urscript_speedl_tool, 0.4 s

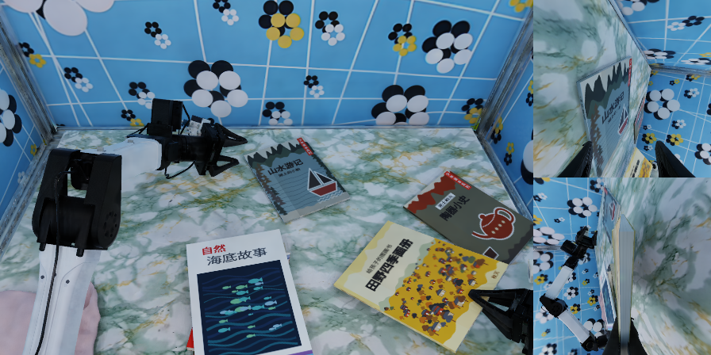R 344 613 309, -69 35 63, 31 93 -18, 4. L -65 647 687, 85 39 35, 35 -92 18, 58. Camera 716, 0 73 68, 100 0 0

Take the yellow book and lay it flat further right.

speedl(in_tool([-0.013, 0.096, 0.012, -0.09, 0.02, -0.03]), a=5) # right
rq_move(255) # right
speedl(in_tool([0.003, -0.003, -0.005, 0.00, 0.00, 0.00]), a=5) # left
rq_move(93) # left
